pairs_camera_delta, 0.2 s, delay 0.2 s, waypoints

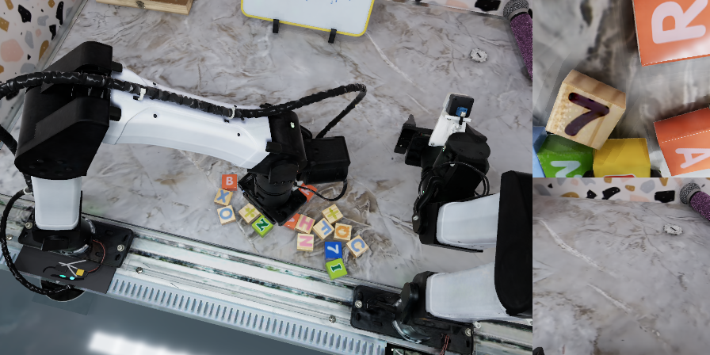R 321 -98 720, 25 -70 67, 97 19 -17, 94. L 7 57 706, -4 41 91, 71 66 -27, 28. Camera 697, 0 -41 -91

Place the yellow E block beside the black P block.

R: position x=+0 y=+0 z=+0 | L: position x=+4 y=-15 z=-32 rotation rx=-0.3 ry=+1.0 rz=-0.3 grip=-10
